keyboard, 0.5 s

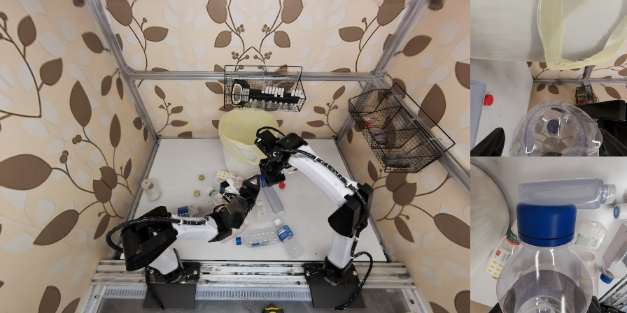R 127 672 428, -13 98 13, 29 16 -94, 50. L 79 675 409, 46 10 88, 10 -99 6, 81. Camera 883, 0 77 63, 100 0 0

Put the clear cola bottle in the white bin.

R> x19 L> x1
